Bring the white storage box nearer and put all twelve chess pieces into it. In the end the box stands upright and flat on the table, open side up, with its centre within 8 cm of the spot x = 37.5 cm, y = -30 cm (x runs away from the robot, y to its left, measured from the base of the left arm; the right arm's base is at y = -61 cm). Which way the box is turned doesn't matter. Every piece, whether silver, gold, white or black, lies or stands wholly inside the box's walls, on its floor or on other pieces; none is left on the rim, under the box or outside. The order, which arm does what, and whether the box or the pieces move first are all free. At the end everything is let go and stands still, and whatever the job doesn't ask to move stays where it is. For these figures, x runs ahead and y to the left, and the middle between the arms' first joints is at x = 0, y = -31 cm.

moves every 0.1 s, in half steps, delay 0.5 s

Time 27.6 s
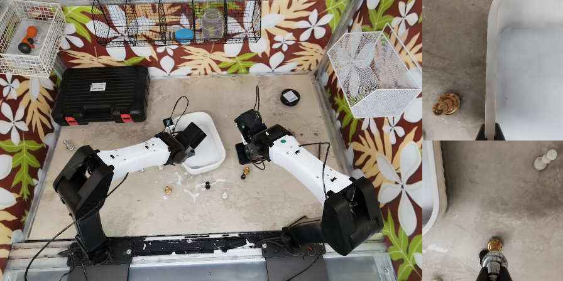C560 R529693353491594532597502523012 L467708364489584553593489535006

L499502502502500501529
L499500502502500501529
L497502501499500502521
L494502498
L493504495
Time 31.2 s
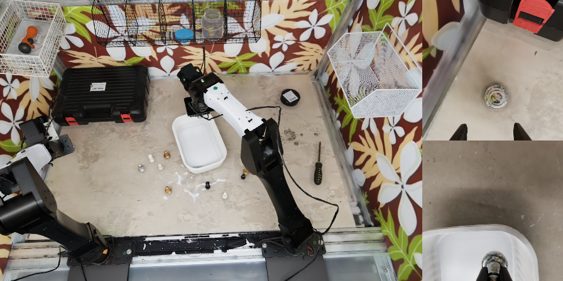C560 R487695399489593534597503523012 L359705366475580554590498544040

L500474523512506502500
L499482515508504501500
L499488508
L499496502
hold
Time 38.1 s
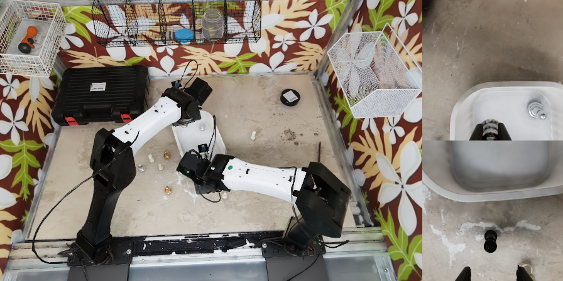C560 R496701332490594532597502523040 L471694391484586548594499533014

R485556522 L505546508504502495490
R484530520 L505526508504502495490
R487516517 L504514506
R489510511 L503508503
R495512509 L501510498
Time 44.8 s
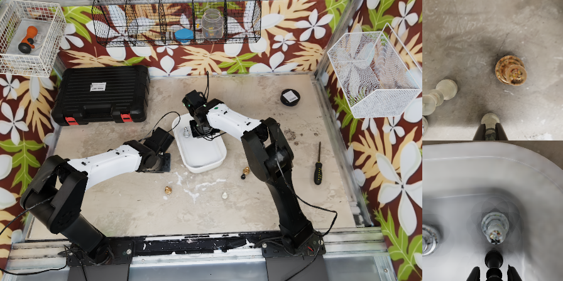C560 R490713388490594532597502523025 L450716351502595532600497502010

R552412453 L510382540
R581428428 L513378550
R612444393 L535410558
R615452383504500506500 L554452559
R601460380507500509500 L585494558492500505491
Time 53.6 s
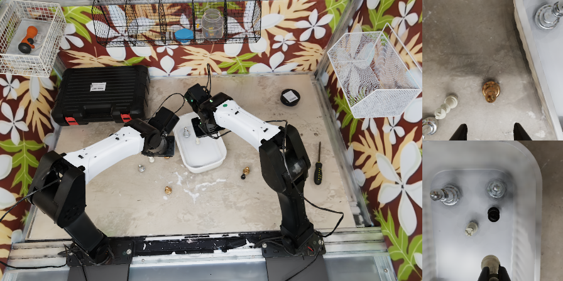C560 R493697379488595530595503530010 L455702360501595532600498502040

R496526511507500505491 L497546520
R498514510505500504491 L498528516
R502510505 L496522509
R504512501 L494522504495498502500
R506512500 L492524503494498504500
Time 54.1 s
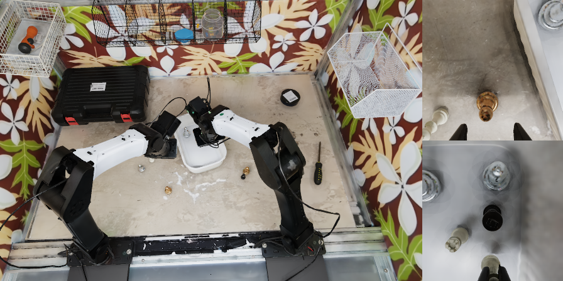C560 R494712378490595528595501530010 L455709362502595533600498501040

R507512498 L493524502494498504500
R507510498500500500515 L493520502495498502460
R504506500500500500515 L497508503497498501460
R501500503502500501513 L499500504500498500482
L499500502500498500489
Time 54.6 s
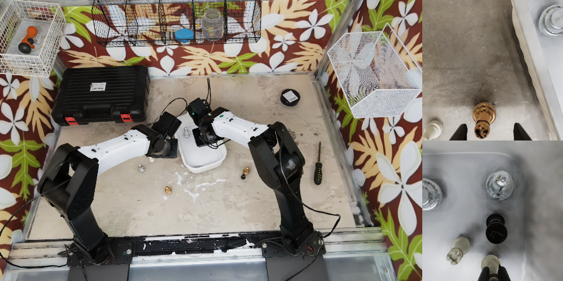C560 R493713379488594531595503530010 L456711364503594534600497501040

L499498502500498500489
L499498502500500500489
R503482499 L499482502
R503464499 L499464502
R503428499 L502430501
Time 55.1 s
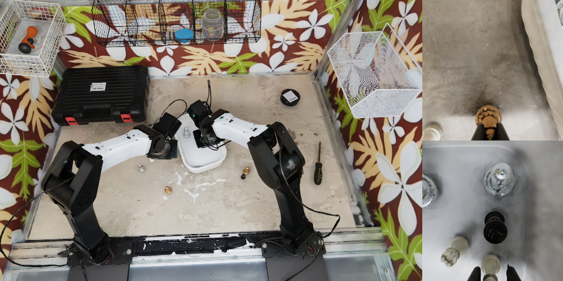C560 R493715379488594530595503530024 L455714364501595532600498502012

R500392500 L501402498
R500372504 L501386496
R508366501 L504380491
R546402496 L531408491
R579436494 L557440490
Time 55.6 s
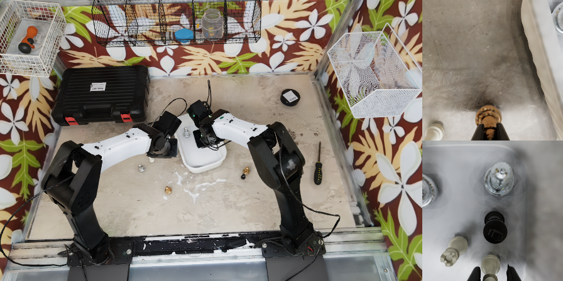C560 R494714378488595530595502530024 L455712364501595531600498502012

R625466496497498497505 L596472494
R650478499496496499505 L624498500494498504490
R655482503497494501511 L621516503493494506490
R648480511503490503509 L607518505495492507490
R624494513506486507508 L562514500498490506490
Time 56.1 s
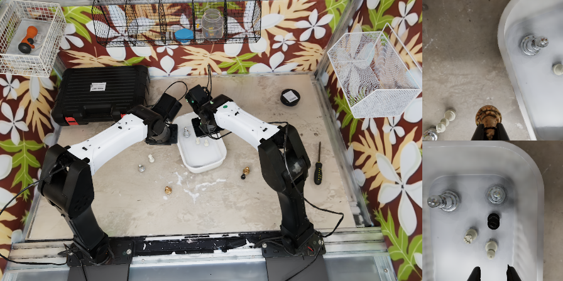C560 R495697381487594532595503530024 L459694368502594533600497502012

R607512511506484507500 L530512499500490506490
R563520509506484507500 L503506493500492506490
R526518510508484507500 L496500494502492505490
R494500511510484508500 L494496498503494503490
R486488510510488508500 L496496499503496503490
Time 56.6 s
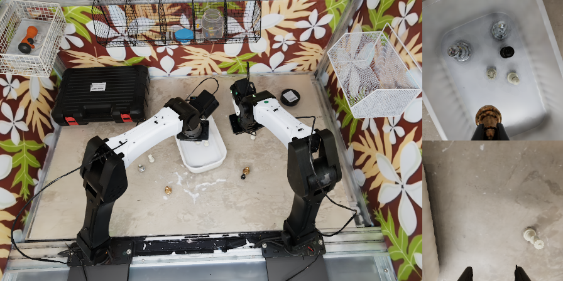C560 R529697382493596529597501523037 L485694371504595532600496498012

R486482508508490507500 L496496499
R488484504506494507500 L496496499
R489484502504494506500 L497496497
R489484500504496506500 L499496497
R491484501503496503500 L501496496
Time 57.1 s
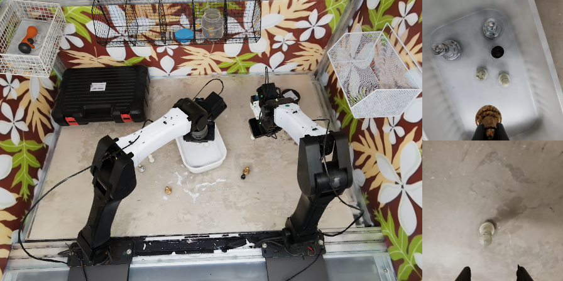C560 R543704383491596528596501527040 L487696370502595530600497501012

R496486500
R497490501
R500494500
hold
hold
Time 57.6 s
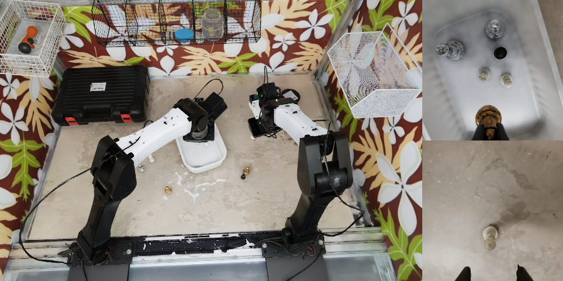C560 R542703383489595529596502529040 L487696371500595532600499502012

hold
L499510502
L499522502
R499512504 L498548499
R495528507 L498568499
R494552515 L501576503
R492574521 L505574508
R491586518 L508562512504500495490
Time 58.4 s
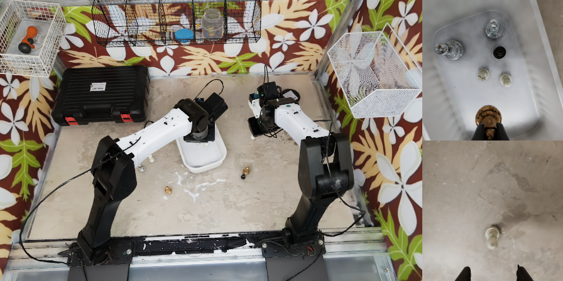C560 R541702383487594530595503530040 L487696370500595532600499502012

R492584514 L506554511
R494556511 L505540508
R493536506 L502532505
R495528502 L499526504
R496530499 L497526501
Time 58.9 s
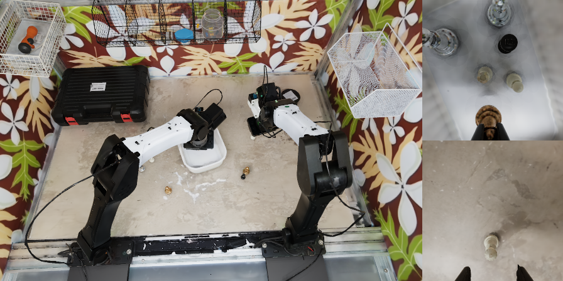C560 R541705386487594532595503530040 L486707369499595531600500502012

R498530495 L494526498
R496532494 L494524498
R498528493494502498460 L494514498497500501514
R500520496496502499460 L500504500500500500513
R501508498498502499483 L500498500500500500511
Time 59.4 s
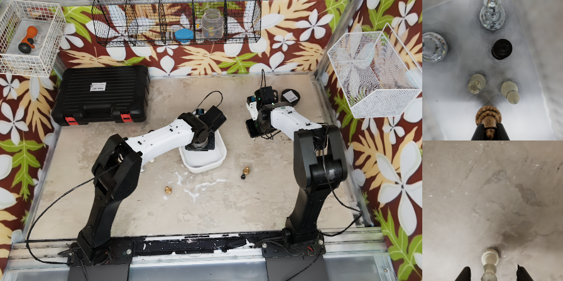C560 R540710388487594532595503530040 L487710370502594533600497502012

R503506499498502499489
R503506497498502499489
R501506496498502499489
R501506496 L500480500
R501506496 L500462500
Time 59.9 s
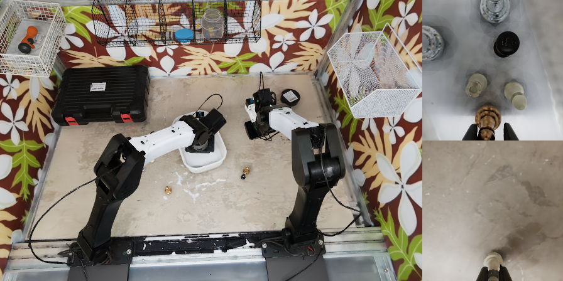C560 R539713387487594531595503531012 L487714370500595532600499502023

R494488493 L502428501
R486470491 L503400503
R453434478 L497390497
R422396464 L490394488
R390366458 L467424451
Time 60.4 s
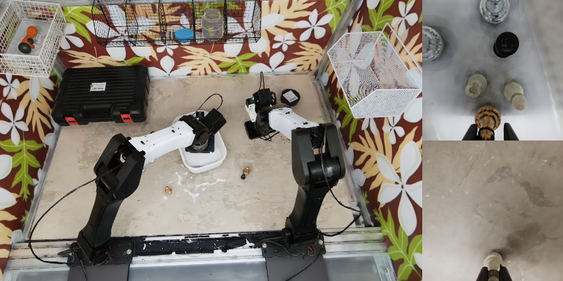C560 R539713387487594531595503530012 L487713370500595531600499502024

R377344453507502503490 L448440422
R377368447507506503490 L426452384501500496505
R384404441504510501490 L421456365507500494505
R402452441501512498490 L421466359510498491512
R415482453501514498490 L423472364511498489509
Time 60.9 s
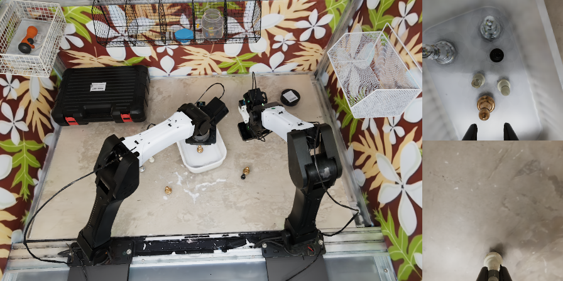C560 R530710383488596527595503532012 L488701371500595532600499502024

R448504474501514498490 L432494380511496489508
R473514492503512499490 L436516394510494491500
R495496507506510500490 L460526431509494493500
R502484511507508503490 L478526462507494492500
R503480514507506503490 L498510493507494492500
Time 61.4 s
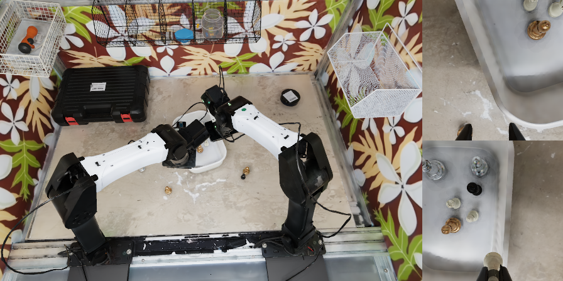C560 R502693372485595529593504535012 L470697344497596528600503500034

R502482511507504503490 L505496504507496492500
R505482510508502501490 L509486505509496493500
R505482510506502500490 L505486504507498494500
R503480510506502502490 L503488503506498496500
R502480507 L501488503506498496500
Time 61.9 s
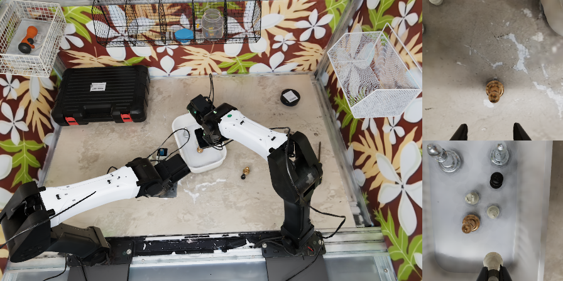C560 R496698369488595528595503531012 L458702325498596529600502501039

R500482506 L499490502504498495500
R498482506 L500492500
R499482504
R497482503
R497486503
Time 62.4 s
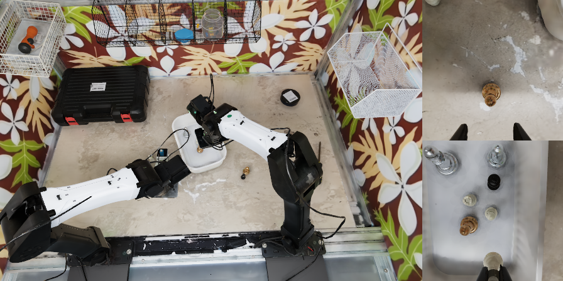C560 R497698369489595529595502531012 L459703326500595531600500502039

R497490503
R499498502
R499500502
hold
hold
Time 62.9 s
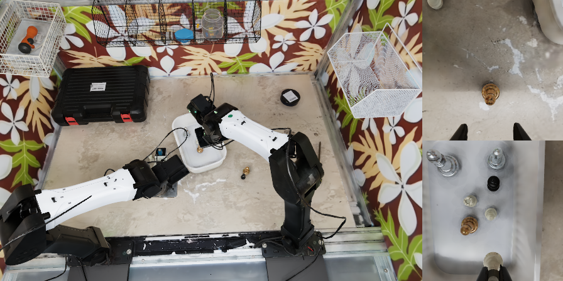C560 R497696369488595530595502531012 L459701326501595532600498503039

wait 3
R499516497
R499528497
R499554497 L499516502
R502580494 L500532506
R504594495 L501552513
R501598498 L505564521
R499588502 L506558524
R500576500 L510548525
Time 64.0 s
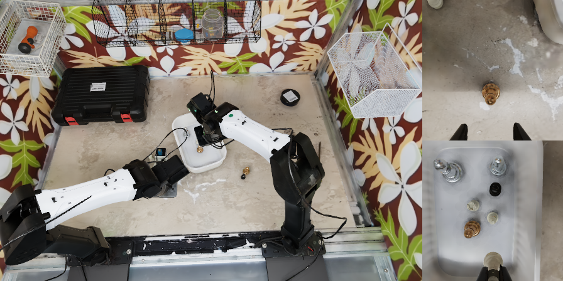C560 R496696370487594532595503531012 L459701326501595532600498503039

R500554500 L514524520503504497500
R501540498 L511512515503504497500
R504536495 L507504509
R507536492494500493490 L504504506
R509538488494500493490 L501504503
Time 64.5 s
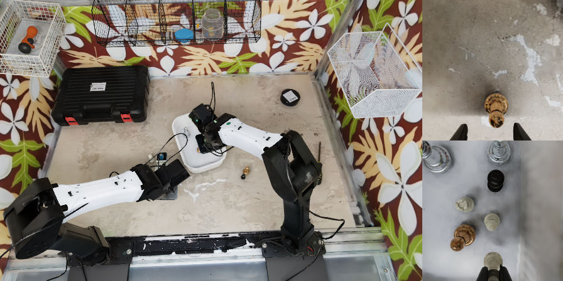C560 R496708370487594531595503531012 L458712327499595531600500504039

R509534488494500493490 L499504502
R508522490495500496514 L499504502499502502461
R503506499498500499513 L497504501497502501461
R503506499498500499511 L497502501497502501483
R501504498 L498502499497500501489
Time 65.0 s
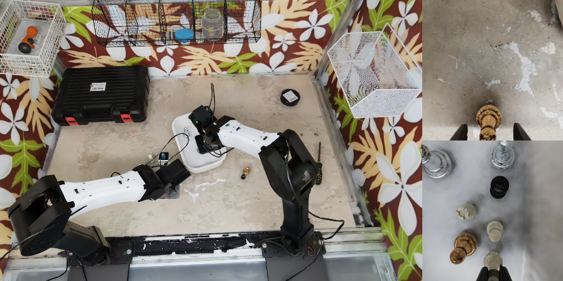C560 R495710371486593533595504531012 L459713329501594533600498503039

L501502498497500501489
L501502498498500499489
R500480500 L494484504
R500464500 L489466513498496499490
R500430500 L471430542500490500490
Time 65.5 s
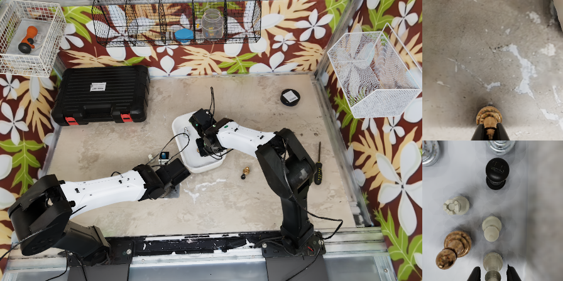C560 R496714370488594531595502531024 L459714329501594533600498502012

R497394503 L461396569501484498490
R502376501 L474380597503480497490
R513372494 L485382606503478497490
R562406468502504501500 L525420608498480499490
R605440450500508500500 L554462606492478503490
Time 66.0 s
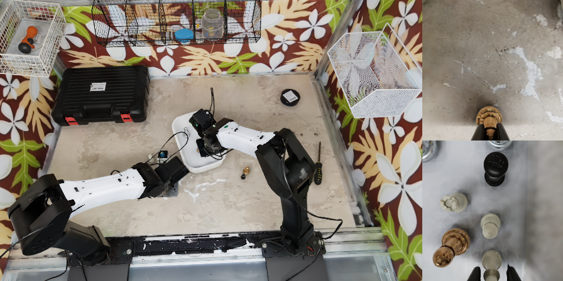C560 R497713369489595529595502531024 L457713331499595531600500504012

R644474420498512499505 L593490600492476503490
R655492407498514499505 L616494595496472500490
R621502401501512503511 L601494566498476499490
R586504404505512504509 L576496537500480500490
R538508416507510505508 L526500506499484504490
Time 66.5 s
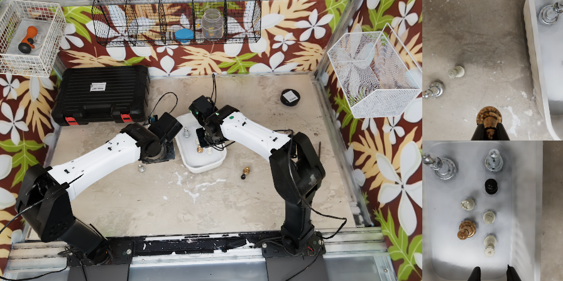C560 R500697369488594531596503529024 L456693354496594535598497520012

R511512427507512505500 L504502495500488504490
R494506455507510505500 L494498493500492504490
R492502476507510505500 L498494495503494503490
R495494496509508505500 L498494495503496503490
R495488502509504505500 L500494496
